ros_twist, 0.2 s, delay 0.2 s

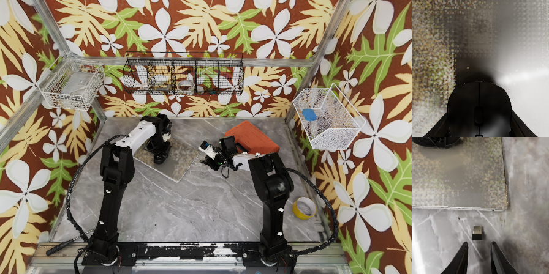R 419 -63 32, 36 66 -66, 88 -48 0, 27. L 450 170 31, -1 1 -100, -29 -96 0, 57. Camera -118 -57 882, 63 -1 -78, 0 -100 1

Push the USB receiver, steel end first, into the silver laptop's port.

right_twist: {linear: {x: 0.000, y: 0.000, z: 0.000}, angular: {x: 0.00, y: 0.00, z: 0.00}}
right_gripper: {position: 0.026}
left_twist: {linear: {x: 0.000, y: 0.000, z: 0.000}, angular: {x: 0.00, y: 0.00, z: 0.00}}
left_gripper: {position: 0.030}
